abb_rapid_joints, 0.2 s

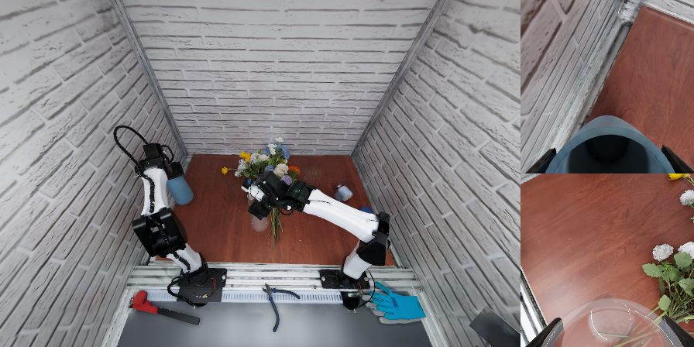R joints 60 97 98 -53 1 0, 229 81 246, 31 52 -80, 86 -52 0, 69. L joints 26 95 91 -50 0 0, 396 488 227, 53 24 -81, 42 -91 1, 76. Camera -131 64 894, 63 0 -78, 1 -100 1
T_ROB_R: MoveAbsJ [60.0,97.2,97.6,-52.6,0.6,0.3], vmax, fine, tool0;
T_ROB_R: g_MoveTo 68.9;
T_ROB_L: MoveAbsJ [25.6,94.7,90.9,-49.8,0.4,0.4], vmax, fine, tool0;
T_ROB_L: g_MoveTo 75.7;

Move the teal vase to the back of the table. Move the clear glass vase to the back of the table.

T_ROB_R: MoveAbsJ [55.9,78.8,86.4,-54.3,1.1,0.6], vmax, fine, tool0;
T_ROB_R: g_MoveTo 27.3;
T_ROB_L: MoveAbsJ [23.0,96.1,100.0,-52.5,0.0,-0.1], vmax, fine, tool0;
T_ROB_L: g_MoveTo 34.6;
